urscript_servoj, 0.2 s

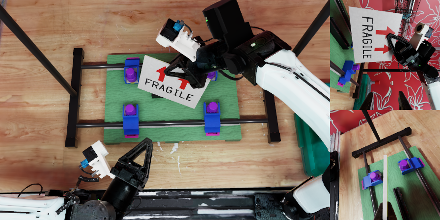R joints 33 96 79 -36 -40 -20, 306 9 203, 6 79 -61, 92 -28 -26, 4. L joints -96 62 8 57 -67 -87, 131 62 188, 87 -49 0, 0 0 100, 29. Camera -7 3 846, 32 3 -95, -1 -100 -3
servoj([0.5672, 1.6805, 1.3843, -0.6265, -0.6963, -0.3551]) # right
rq_move(244) # right
servoj([-1.6693, 1.0845, 0.1335, 0.9951, -1.1649, -1.5232]) # left
rq_move(177) # left

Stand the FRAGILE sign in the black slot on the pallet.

servoj([0.6202, 1.8375, 1.6684, -0.9529, -0.5895, -0.8081]) # right
rq_move(255) # right
rq_move(176) # left
